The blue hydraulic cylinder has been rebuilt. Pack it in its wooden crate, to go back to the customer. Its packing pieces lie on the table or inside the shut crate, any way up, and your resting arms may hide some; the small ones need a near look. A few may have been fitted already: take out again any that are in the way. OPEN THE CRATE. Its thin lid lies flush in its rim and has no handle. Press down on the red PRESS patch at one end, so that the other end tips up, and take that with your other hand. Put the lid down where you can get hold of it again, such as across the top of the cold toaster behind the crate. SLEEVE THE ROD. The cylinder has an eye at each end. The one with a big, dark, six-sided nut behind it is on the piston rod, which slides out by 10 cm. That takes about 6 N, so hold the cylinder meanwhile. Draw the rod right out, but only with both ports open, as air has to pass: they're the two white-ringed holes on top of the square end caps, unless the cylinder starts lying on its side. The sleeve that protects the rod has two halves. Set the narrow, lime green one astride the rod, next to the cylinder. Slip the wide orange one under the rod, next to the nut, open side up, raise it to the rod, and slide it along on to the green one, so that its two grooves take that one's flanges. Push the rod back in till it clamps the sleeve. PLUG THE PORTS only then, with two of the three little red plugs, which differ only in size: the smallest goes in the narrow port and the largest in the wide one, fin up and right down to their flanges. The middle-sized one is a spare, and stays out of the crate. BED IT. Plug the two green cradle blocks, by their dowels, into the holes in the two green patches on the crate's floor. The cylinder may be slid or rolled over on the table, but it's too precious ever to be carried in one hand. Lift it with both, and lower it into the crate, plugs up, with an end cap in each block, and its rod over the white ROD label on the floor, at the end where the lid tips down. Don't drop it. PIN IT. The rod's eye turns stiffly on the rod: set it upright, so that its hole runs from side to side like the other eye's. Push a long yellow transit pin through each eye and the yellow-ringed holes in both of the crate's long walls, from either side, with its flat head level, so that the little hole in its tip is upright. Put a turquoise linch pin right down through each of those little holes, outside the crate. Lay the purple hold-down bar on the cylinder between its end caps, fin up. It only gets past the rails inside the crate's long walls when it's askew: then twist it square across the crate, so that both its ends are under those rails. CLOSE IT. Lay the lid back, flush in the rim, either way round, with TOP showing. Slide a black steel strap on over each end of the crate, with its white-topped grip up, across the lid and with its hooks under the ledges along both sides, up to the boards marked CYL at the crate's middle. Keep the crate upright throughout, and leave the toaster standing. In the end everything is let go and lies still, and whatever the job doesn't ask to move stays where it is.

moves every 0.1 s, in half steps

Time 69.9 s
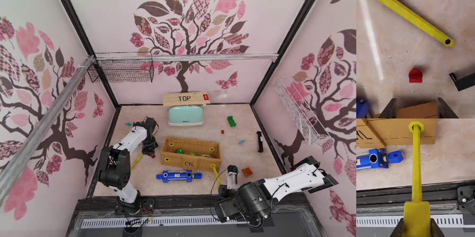C550 R551674290483590539597523491028 L458703350501600501496499600045

R493386596520508551490
R494412604532510537490
R493434609539514522490
R484444594540512521490
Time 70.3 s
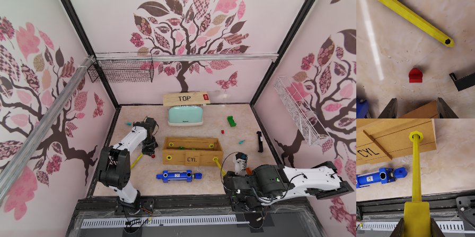C550 R556667301479589541594529485028 L458703350501600501496499600045

R484450591541512516490
R485454592544512513490
R492458603545518509490
R497460607547520506490
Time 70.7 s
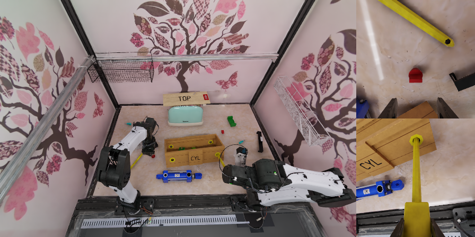C550 R558667308484588545595527483028 L458703350501600501496499600045

R505462606548520501490
R512468607548520496490
R522472607547522490490
R531476607545524483490
